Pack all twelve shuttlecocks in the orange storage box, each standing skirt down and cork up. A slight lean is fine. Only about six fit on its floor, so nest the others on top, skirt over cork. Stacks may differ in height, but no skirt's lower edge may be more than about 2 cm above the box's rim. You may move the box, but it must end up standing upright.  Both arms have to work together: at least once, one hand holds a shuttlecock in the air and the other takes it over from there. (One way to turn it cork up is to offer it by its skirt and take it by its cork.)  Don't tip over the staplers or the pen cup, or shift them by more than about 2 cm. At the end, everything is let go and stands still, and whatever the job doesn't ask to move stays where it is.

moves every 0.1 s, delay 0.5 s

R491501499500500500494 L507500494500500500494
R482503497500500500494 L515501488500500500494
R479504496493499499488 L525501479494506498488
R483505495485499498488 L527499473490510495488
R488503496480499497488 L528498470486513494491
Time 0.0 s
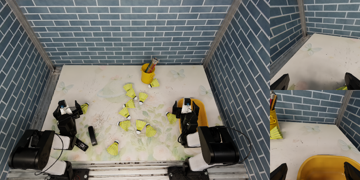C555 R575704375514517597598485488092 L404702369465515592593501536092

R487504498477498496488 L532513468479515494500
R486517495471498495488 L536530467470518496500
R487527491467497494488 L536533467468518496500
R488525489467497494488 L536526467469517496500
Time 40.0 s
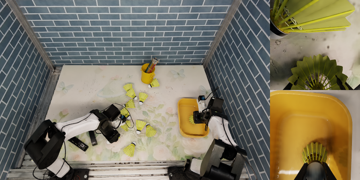C555 R593715356502588548600497502027 L471727329520598495567483427054

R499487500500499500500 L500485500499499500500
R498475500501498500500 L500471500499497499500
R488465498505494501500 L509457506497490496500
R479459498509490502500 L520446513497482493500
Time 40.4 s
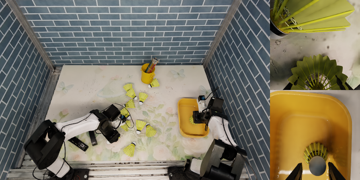C555 R593714356502588548600497502043 L471727329520598496567483427054

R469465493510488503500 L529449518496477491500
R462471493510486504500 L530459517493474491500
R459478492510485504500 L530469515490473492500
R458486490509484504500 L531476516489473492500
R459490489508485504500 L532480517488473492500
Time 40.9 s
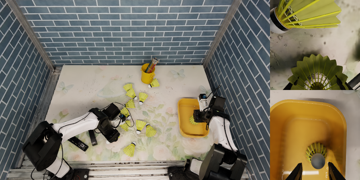C555 R592708356501586551600497503043 L472721329520598494570481431054

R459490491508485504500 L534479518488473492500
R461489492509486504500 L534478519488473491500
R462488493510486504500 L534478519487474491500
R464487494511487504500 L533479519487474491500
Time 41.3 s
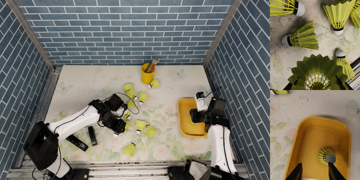C555 R582697355492577563599498515043 L482709335531595497582472450054

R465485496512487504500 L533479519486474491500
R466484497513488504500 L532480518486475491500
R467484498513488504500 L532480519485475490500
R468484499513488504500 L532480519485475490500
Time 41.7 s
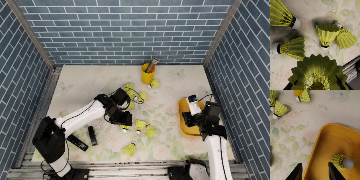C555 R569693351480570569595498530043 L492705340539592496589461476054

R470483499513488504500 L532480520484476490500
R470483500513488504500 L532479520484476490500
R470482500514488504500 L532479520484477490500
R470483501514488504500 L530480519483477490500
